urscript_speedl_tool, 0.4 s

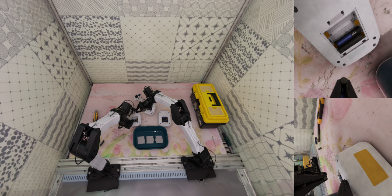R -70 839 496, -76 55 -35, 40 82 40, 0. L -121 843 384, 15 97 18, 85 -3 -52, 9. Camera 902, 2 80 61, 100 -2 0

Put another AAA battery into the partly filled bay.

speedl(in_tool([0.000, 0.000, 0.000, 0.00, 0.00, 0.00]), a=5) # right
rq_move(255) # right
speedl(in_tool([0.098, -0.009, 0.020, 0.13, 0.44, 1.66]), a=5) # left
rq_move(255) # left
